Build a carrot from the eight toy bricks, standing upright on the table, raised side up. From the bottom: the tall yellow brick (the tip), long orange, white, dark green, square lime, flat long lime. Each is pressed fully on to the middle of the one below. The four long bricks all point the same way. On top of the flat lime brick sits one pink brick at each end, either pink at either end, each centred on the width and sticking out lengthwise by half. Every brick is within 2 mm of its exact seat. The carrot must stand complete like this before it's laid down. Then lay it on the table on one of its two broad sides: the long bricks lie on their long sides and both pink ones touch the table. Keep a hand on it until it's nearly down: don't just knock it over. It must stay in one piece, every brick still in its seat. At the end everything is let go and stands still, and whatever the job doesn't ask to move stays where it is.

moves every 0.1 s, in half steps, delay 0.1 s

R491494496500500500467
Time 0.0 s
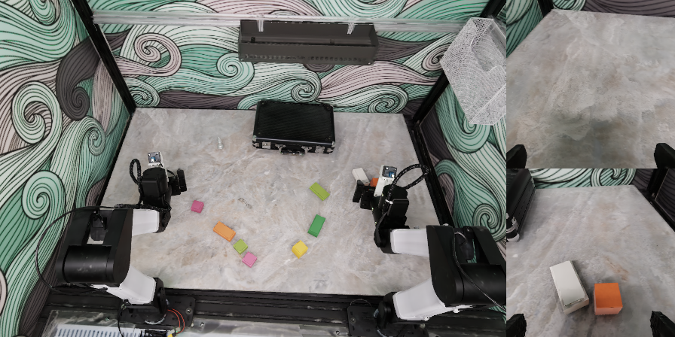C557 R596703369517542589598497482094 L426703378480548585598504521093

R483490490500500500467
R472486485496496500483
R466482478493492501500
R462484472488490501500
R455494469482488501500
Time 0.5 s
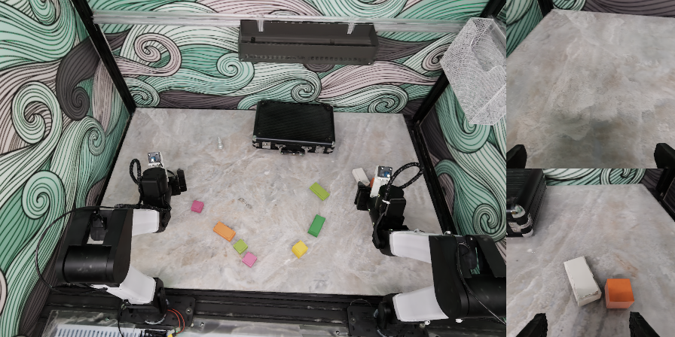C557 R590701367513545589599496488062 L426703378480548585598504521093

R446502465478484501500
R444504464475482502500
R441498465475482502500
R438496466477480503500
R432496461475478502500
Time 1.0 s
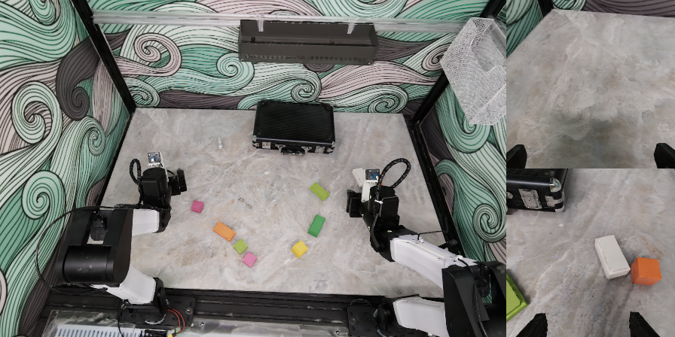C557 R579701360502557582600495501062 L426703378480548585598504521093

R431500458473478501500
R426500454470476498500
R424498453470476498500
R419500446467474496500
R416500443467474496500
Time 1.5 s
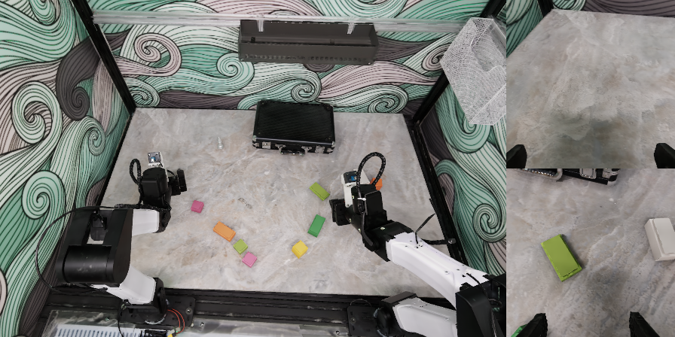C557 R563702352489570570598495520062 L426703378480548585598504521093

R409502438464472493500
R405506434461470489500
R401514428456468485500
R399516422453466482500
R395516416452466479500
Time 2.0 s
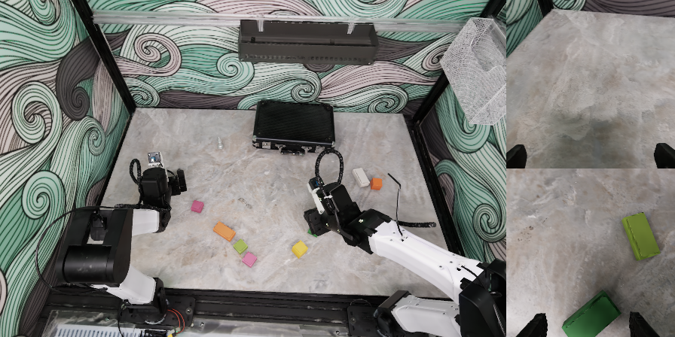C557 R540702341479585549589496545062 L426703378480548585598504521093

R394516413453464477500
R395516412455464473500
R399516411454464471500
R405516414457466468500
R411516415458468466500
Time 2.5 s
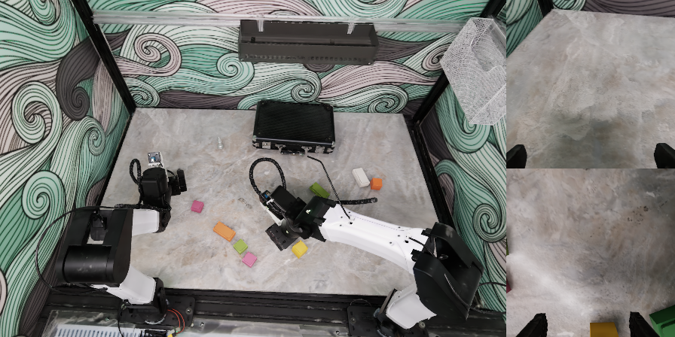C557 R514705327483597520573498569062 L426703378480548585598504521093

R432516422464472467500
R447516428468476468500
R470514441475482472500
R479510449480486476500
R494508460485490480500
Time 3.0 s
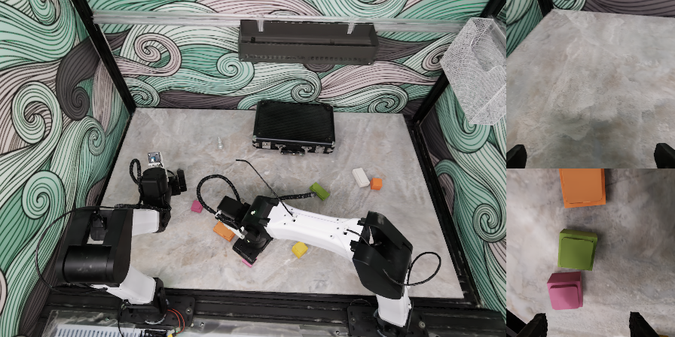C557 R497709316495600504560500580062 L426703378480548585598504521093

R500508470489494486500
R507506479491498490500
R511504485495500491500
R508502488495500491500
R508500488496498494500
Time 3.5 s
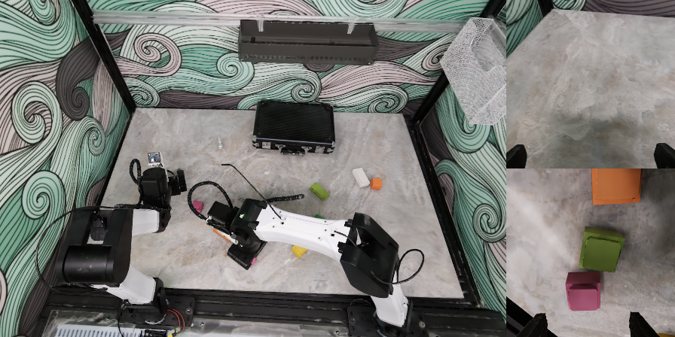C557 R496709314498600500559501581062 L426703378480548585598504521093

R507500490496500494500
R509502491496500494500
R508500492496500494500
R505500494
R503500497
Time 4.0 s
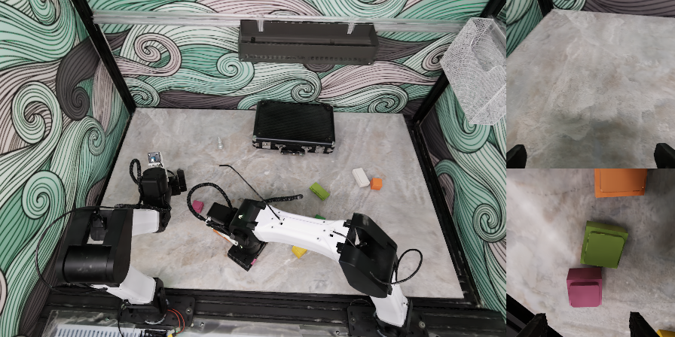C557 R497709313500600499558500581062 L426703378480548585598504521093

hold
hold
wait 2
R497512501
R496524500
R497524501
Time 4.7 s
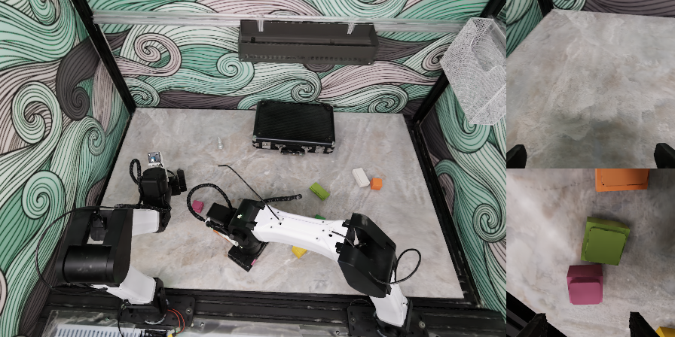C557 R497710312502600498559500581061 L426703378480548585598504521093

R498530499
R499530497
R501532498
R501526498
R501524498
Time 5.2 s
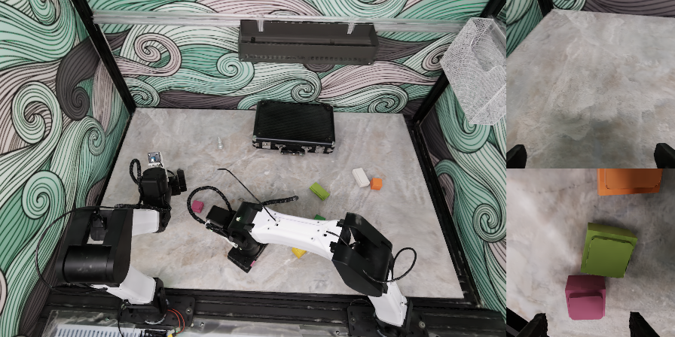C557 R497714313502600498559500581061 L426703378480548585598504521093

R499524497
R502528496
R502532496
R503526497
R501518498
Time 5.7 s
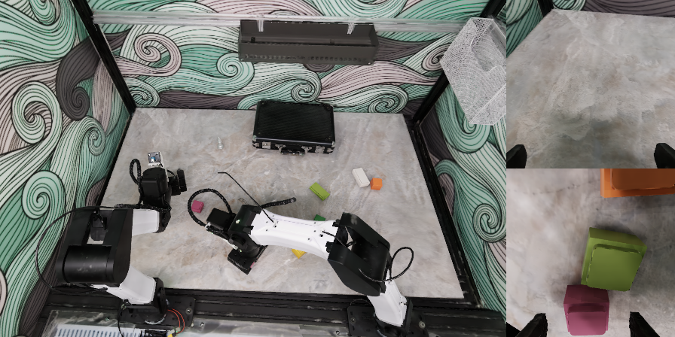C557 R497717312502600498559500581061 L426703378480548585598504521093

R501512498
R503510499
R503510497
R503510497
R503508497
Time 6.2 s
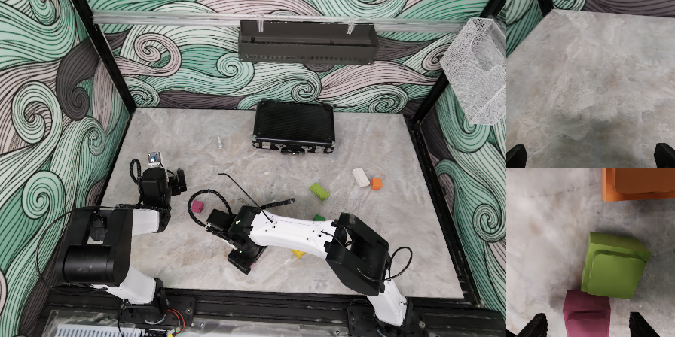C557 R497718312501600498559500581061 L426703378480548585598504521093

R503506499
hold
hold
hold
hold
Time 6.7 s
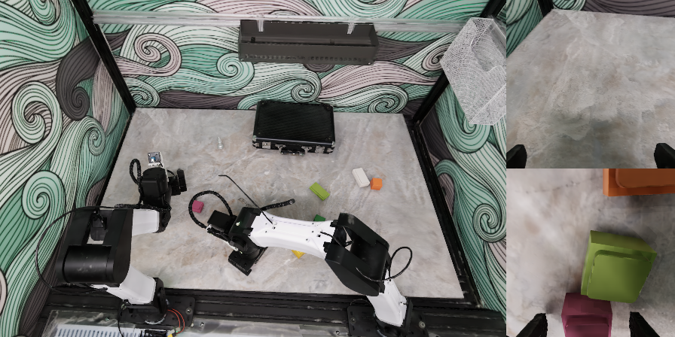C557 R497719312501600498559501581061 L426703378480548585598504521093

R500498500500498500465 L500500500500500500467
R500498500500498500465 L500500500500500500467
R500498500500498500482 L500500500500500500483
hold
hold
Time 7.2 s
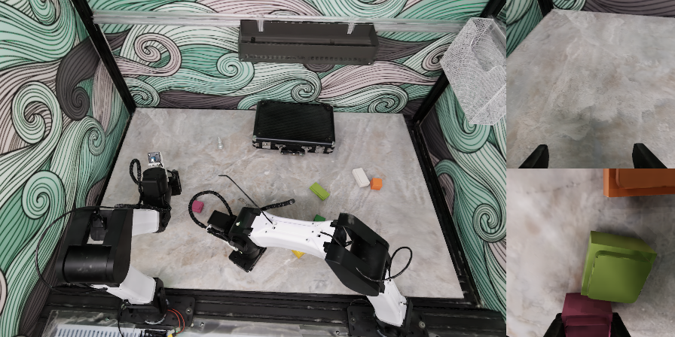C557 R497719312501600498559501581031 L426703378480548585598503521060

hold
R500474500500500500506 L507500494498498499500
R500450500 L514502489
R515436515 L519502482492494499500
R532430532501502503500 L517502477487490499500
R569432557501506503500 L514498473486484498500
R596432584503512503500 L512498473484480497500
R617444596503512503500 L513496475482478496500
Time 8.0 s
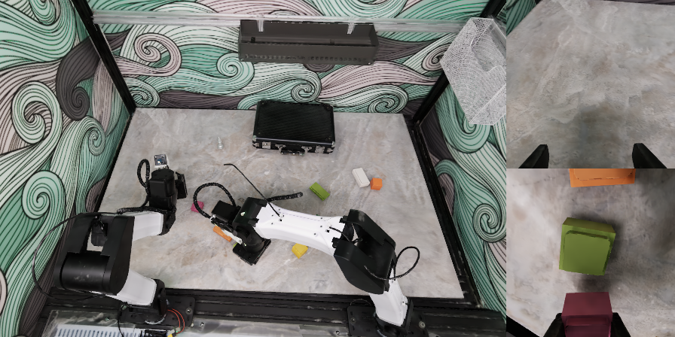C557 R504711319501600497562501579031 L432705374479554581597503522060

R622456594502510501500 L513494475480478496500
R618468590502506501500 L512496473480478496500
R614472588504506502500 L510498467479476497500
R616476589504504502500 L511500465479476497500
R616478589504504502500 L511500465479476497500
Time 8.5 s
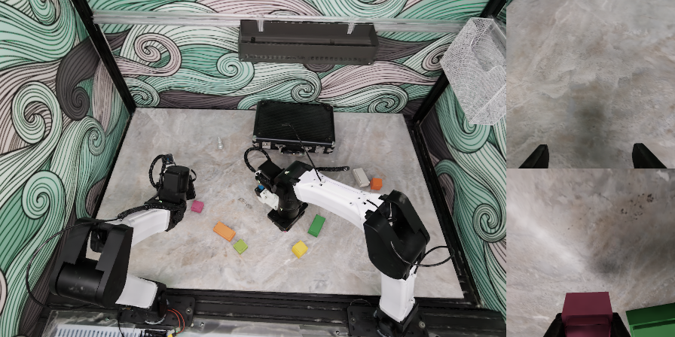C557 R528708339501600496571502571031 L438706370475565572595503530060

R615482591505504502500 L509496465480474496500
R615486591505504502500 L510496463478474495500
R602494587504502500500 L513496462477474497500
R588500583504502500500 L513500460477474497500
R566514564 L513506456476474496500
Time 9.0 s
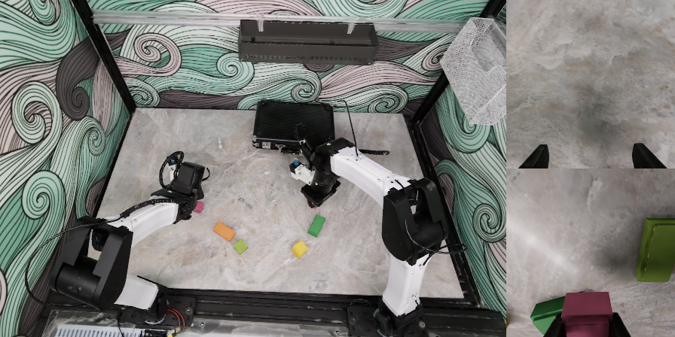C557 R550708357499600498577502564031 L444704365473574562592501539060

R554520546501498498500 L513512451471474496500
R532514532 L515512447469472495500
R516508527504496500500 L519508447469472495500
R506498520506496501500 L524510441467470490500
R505496518506498501500 L529512434464470488500
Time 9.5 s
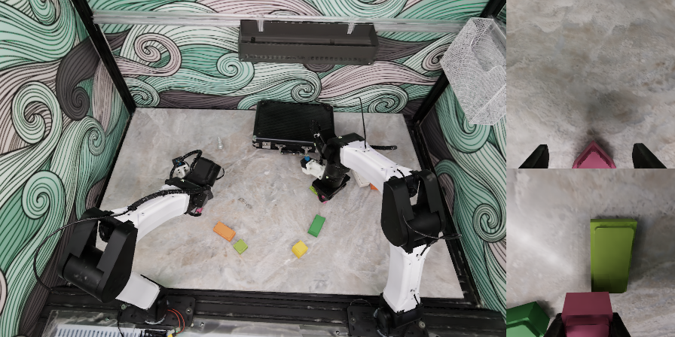C557 R557713361500600496576503565031 L451705359472583548586501550060

R506494516 L540514426460466482500
R507494514 L550514417455462478500
R508494512 L563518403450456469500
R506494511 L570520391446452463500
R506494511 L566520391448452464500
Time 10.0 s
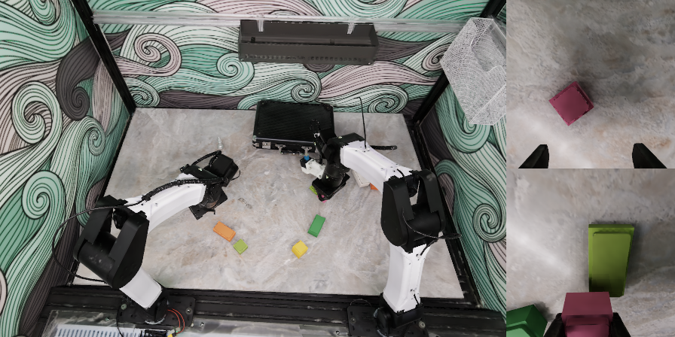C557 R557713362500600497576502565031 L465708349483595524575497566060

R502494510 L561516398452454465500
R502496505 L549514415460462471500
L541512428467468476500
L525512443474478489500
L512514453481486498500
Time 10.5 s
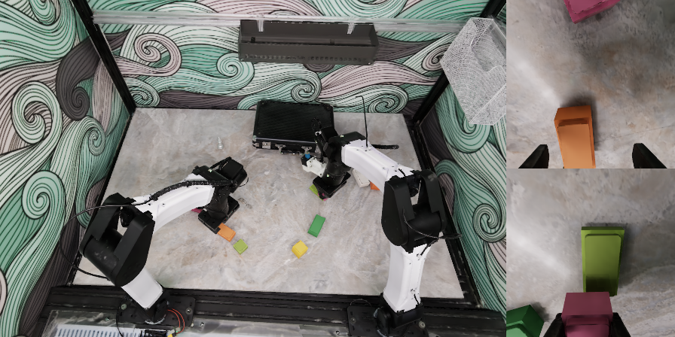C557 R557712363500600498576502565031 L477710338502600505559495581060

L499512462485492504500
L489512471487494505500
L486510478489496506500
L484508477490496509500
L486508478490498509500
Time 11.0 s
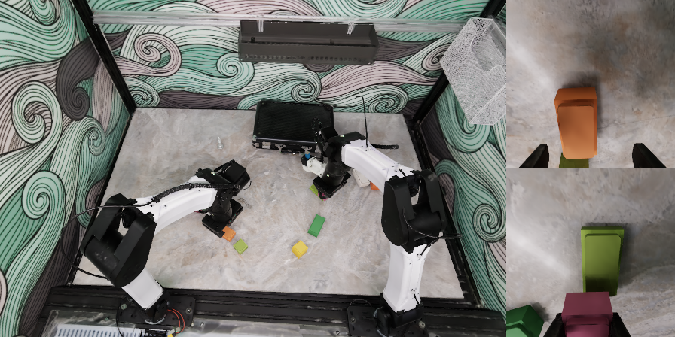C557 R557712363500600498576502565031 L479711336504600503557496582060

L483508479490498509500
L483506479490498509500
L484504482492498508500
L489502486493500506500
L492502492
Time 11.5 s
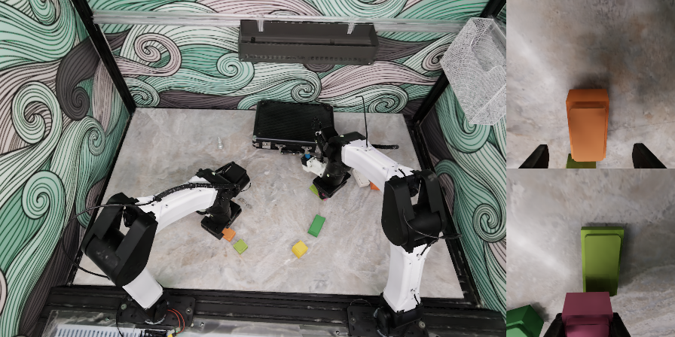C557 R557712363500600498576502565031 L477711333501600499556500583060

L496500498
hold
L501498503
L503498503
L503498503
L502498505
L502498505
L503498503
L503498503
L503498503
L502498505
L503498503
L503498503
L503498503
L501498503
R504502502 L503508503
R508504501 L503518503
R510508502500502500500 L505528504
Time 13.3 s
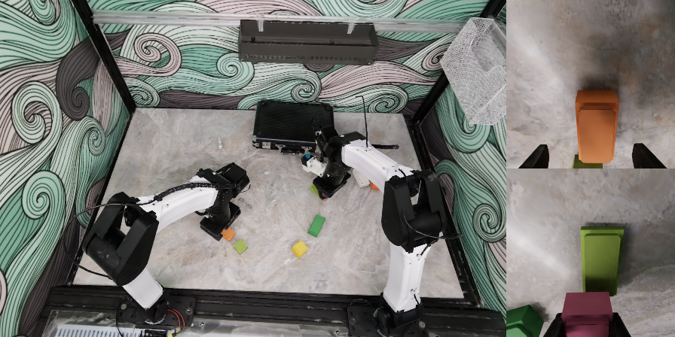C557 R558712363500600498576502565031 L477712333500600498556502583060

R511510500 L503534503
R508510501 L502538501
R508510501 L499538497
R505508502500500500500 L499530497
R506510501 L497520497
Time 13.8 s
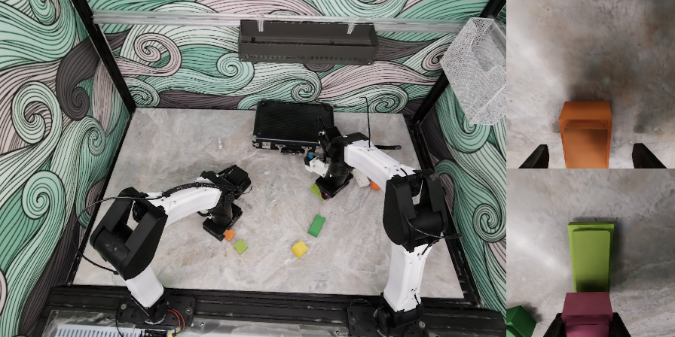C557 R560713364500600498577501564031 L478717334500600498556502583060

R504508500 L498512495
R503510499 L496510494
R503510499 L495510491
R501510498 L493510490
R501510498 L495508491
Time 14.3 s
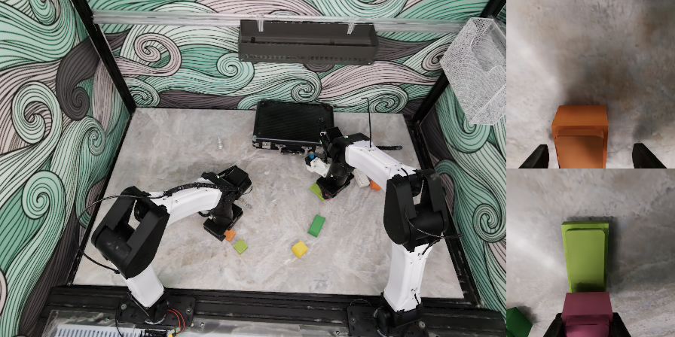C557 R560713364500600498577501564031 L478718334500600498556501583060

R501510498 L498506495
R501510498
R502510496
R502510496
R501508498
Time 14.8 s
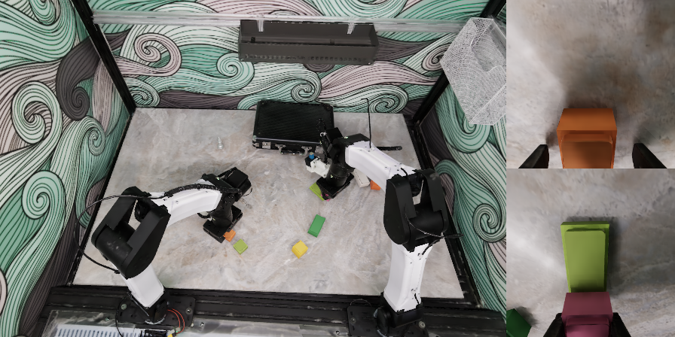C557 R560714364500600498577501564031 L477718334500600498556502583060

R500504500
hold
R500500500
R500500500
R500502500
hold
R501504498
R501506498498502499500
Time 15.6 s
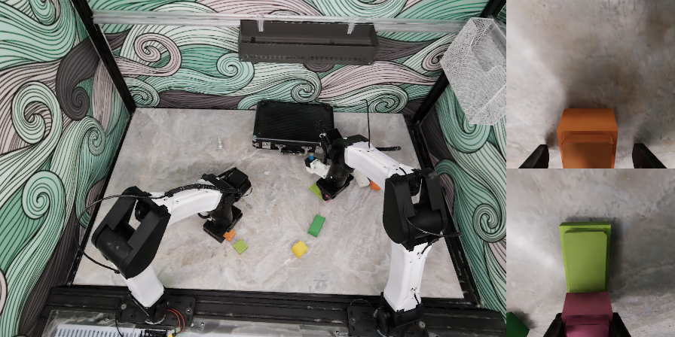C557 R560715364500600498577501564031 L477719334500600498556502583060

R501512492496502498500
R502520490495502498500
R505532483490502498500
R507540475486502496500
R507540475485502495500
R506534476486502496500
R506534476486502496500
R506534476486502496500
R506534476486502496500
R504528480488502497500
R505522485492502499500
R503518488495502498500
R501512492
R501508494496502498500
R499504497498502499500
R500500500
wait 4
R500478500
R498454499
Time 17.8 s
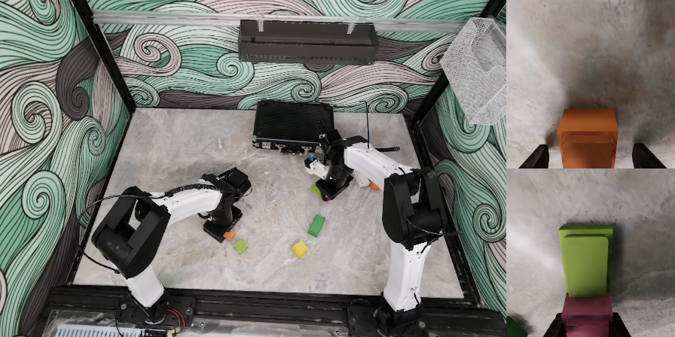C557 R560716364500600497577502564031 L477719334500600498556502583060

R482438501502494501500
R465430500502486501500
R425442497502464501500
R387454494502442501500
R362482491499426502500
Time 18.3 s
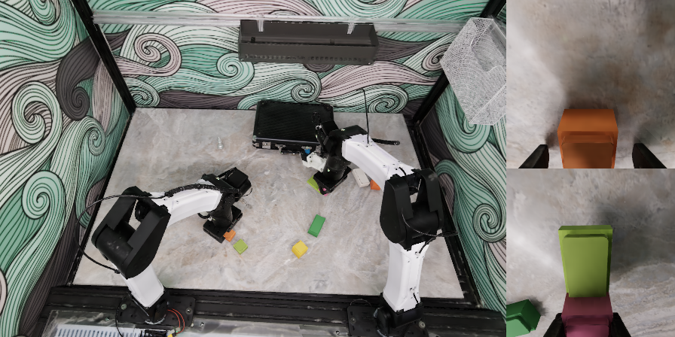C557 R552706366500600500569500573031 L477719334500600498556502583060

R361506488496422500500
R382526489496430500500
R398532492496438500500
R429534492497454501500
R447534496499468502500
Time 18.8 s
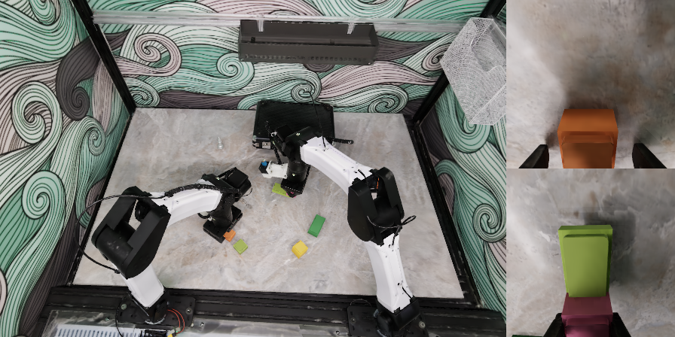C557 R528713365502600498532502595031 L477719334500600498556502583060

R470520498501480503500
R479508504504488506500
R482500505504494506500
R483500503504494506500
R484502502504496506500
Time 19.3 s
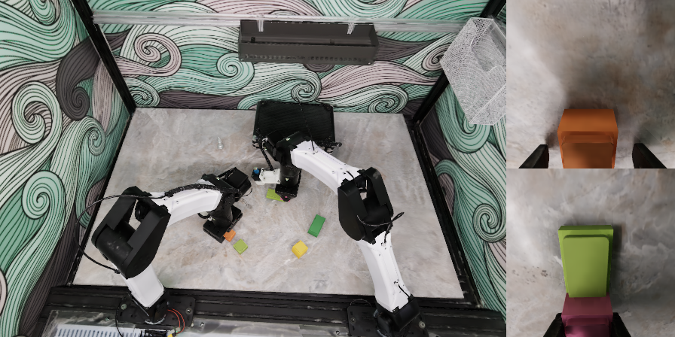C557 R527716365503600496526503596031 L477719334500600498556502583060

R484502502504496506500
R487502499502496505500
R489502495
R489502495
R489502495
R489502495
R489502495
R489502495
R489502495
R491500496499496502530 L498500499500498500466
R491502496499496502530 L498500499500498500466
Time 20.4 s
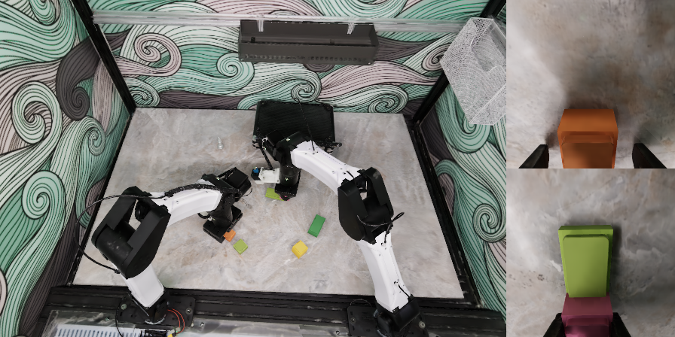C557 R526717366502600498526501597043 L477719334500600498556502583043

R491500496499496502517 L500500500500498500483
R494500495 L500498500500498500495
R498500495 L499498502500498500495
R500500496 L499498502500498500495
R501498498 L500498500500500500505
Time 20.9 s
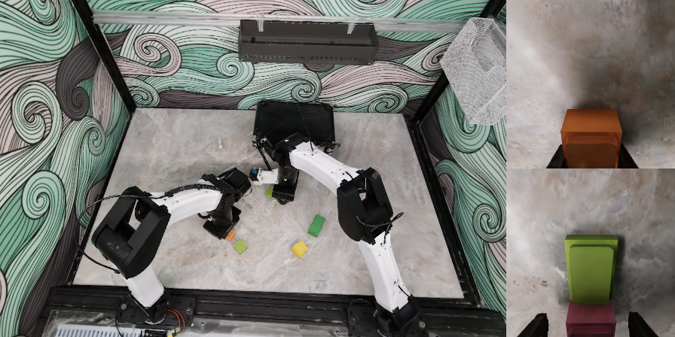C557 R524717365501600498524501597060 L477719334500600498556502583031

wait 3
R501482498 L500474500
R500468500 L500450500
R499448502 L519434497
R498432504 L542422499506504496500
R518428495500512500500 L585424485506512496500
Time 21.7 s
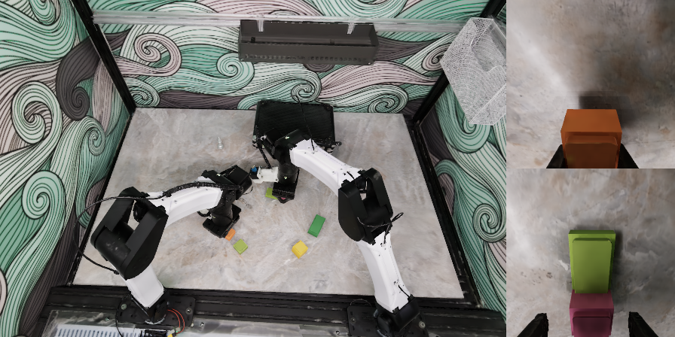C557 R524712366501600498524501597060 L479713333499600497556503583031

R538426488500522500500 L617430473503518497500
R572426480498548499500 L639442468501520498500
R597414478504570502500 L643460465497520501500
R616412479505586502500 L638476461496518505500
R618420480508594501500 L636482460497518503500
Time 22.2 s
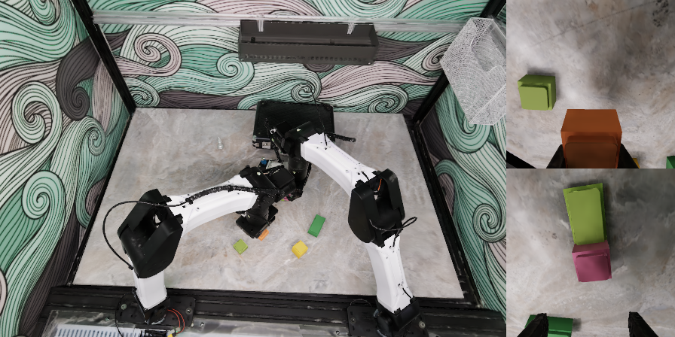C557 R536702362502600495548504588060 L508702328500600500569500572031

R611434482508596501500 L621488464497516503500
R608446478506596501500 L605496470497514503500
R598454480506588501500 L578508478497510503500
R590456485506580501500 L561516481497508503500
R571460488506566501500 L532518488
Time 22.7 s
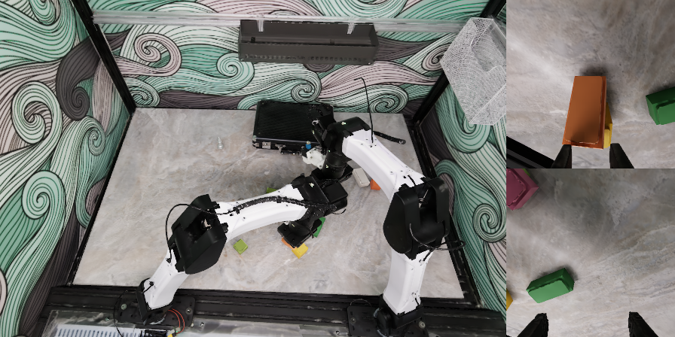C557 R557695358500600495587502550060 L531703321500600499577501564026

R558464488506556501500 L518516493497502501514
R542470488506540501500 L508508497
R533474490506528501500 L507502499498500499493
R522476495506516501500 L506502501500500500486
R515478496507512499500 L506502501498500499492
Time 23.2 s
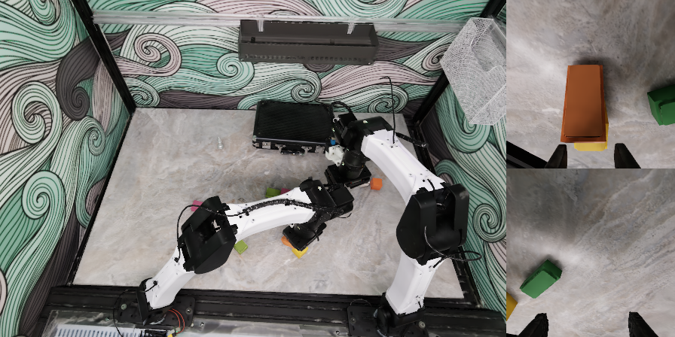C557 R564693357500600495596502529060 L532704321498600499577502564026

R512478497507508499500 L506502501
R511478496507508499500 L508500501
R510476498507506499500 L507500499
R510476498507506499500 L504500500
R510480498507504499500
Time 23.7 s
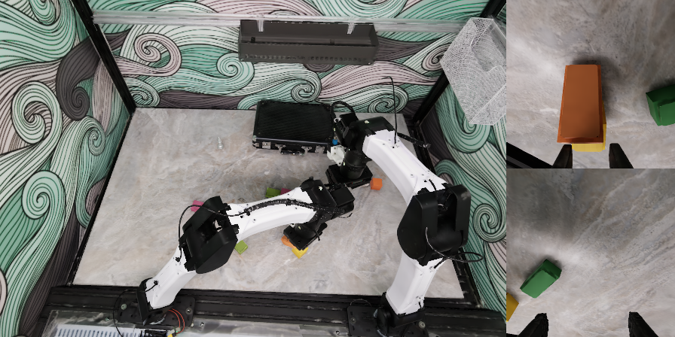C557 R564691356499600496596502527060 L533705321498600499577502564026

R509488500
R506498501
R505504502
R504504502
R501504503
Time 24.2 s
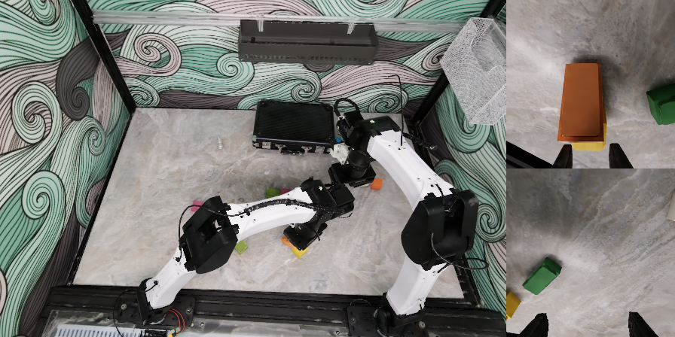C557 R565689356499600499597501526060 L533705321499600498577502564026

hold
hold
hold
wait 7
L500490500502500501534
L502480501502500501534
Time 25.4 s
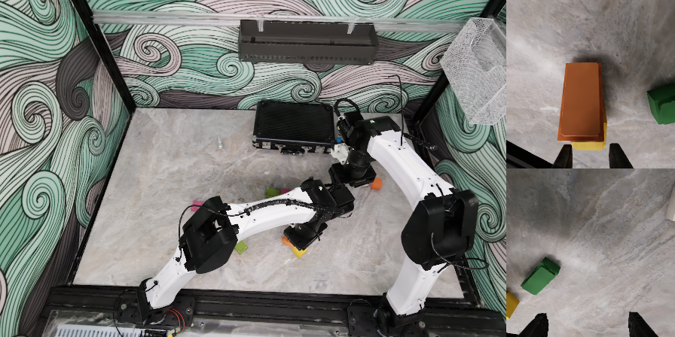C557 R566689356500600498597501526060 L533705321499600498577502564043

L500472500502500501517
L497468501
L492472499496520498500
L490474498491542496500
L487478499486572487500
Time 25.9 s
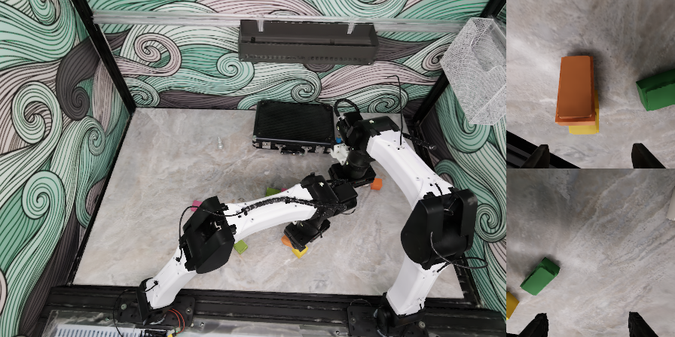C557 R566690356500600498597501526060 L534700321501600497582501558059

L487474501484592477500
L479474508484610467500
L478470510486624459500
L483464510491632446500
L485466509495636437500
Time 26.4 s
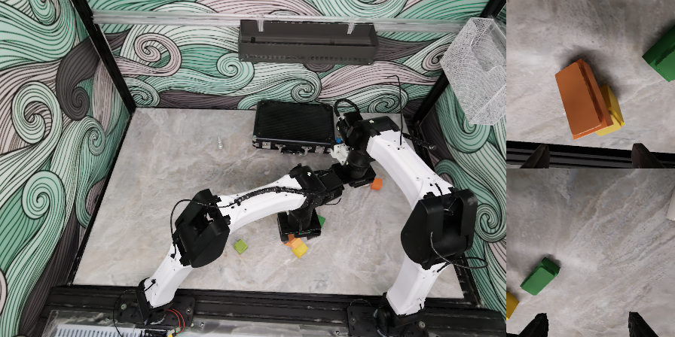C557 R566690356500600498597501526060 L529701322507598480600493500059

L482472507500636432500
L484476511503636425500
L488480512508634418500
L491484511512632413500
L499486513517630407500
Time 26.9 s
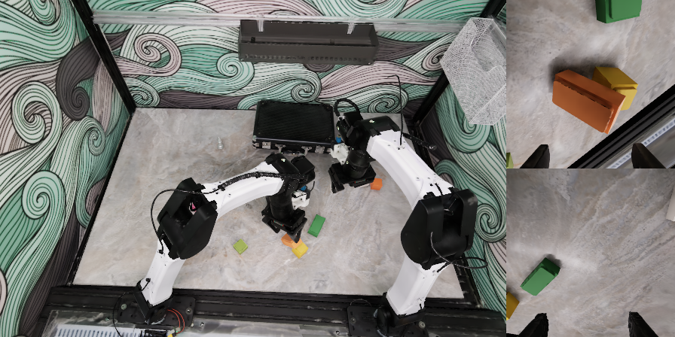C557 R566690356500600498597501526060 L522702325521590462562458434059

L505486513520626402500
L513492515525622395500
L516504514525618395500
L519516511525608399500
L521522507524600401500
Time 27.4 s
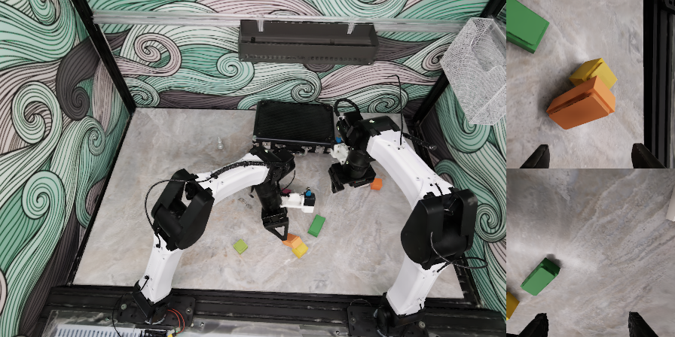C557 R566690356500600498597501526060 L521704328536578450478454414059

L524512506525584408500
L524502506523570414500
L524492506520554426500
L522490505517542437500
L518488504510528452500
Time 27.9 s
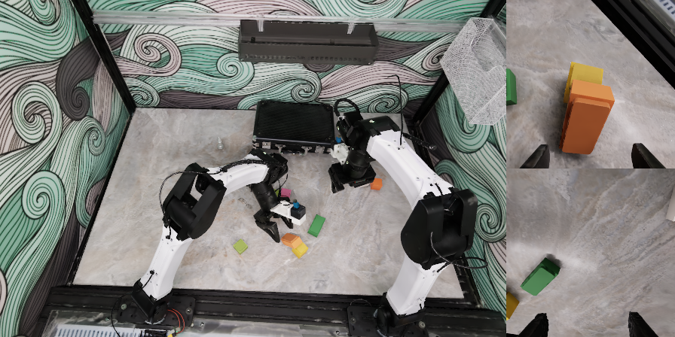C557 R566690356500600498597501526060 L523709329543568440430483431059

L514488504508518462500
L513486506503508473500
L510486507500502480500
L508488506498500486500
L506488505497498488500
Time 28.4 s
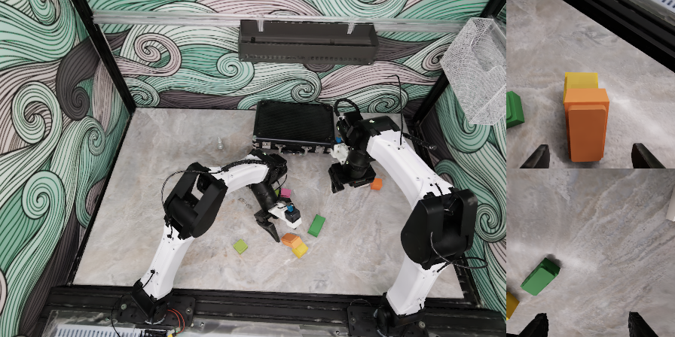C557 R566690356500600498597501526060 L524709328545565439422495437059

L506490505496496489500
L505492504495496491500
L504494502495498496500
L501498498
hold
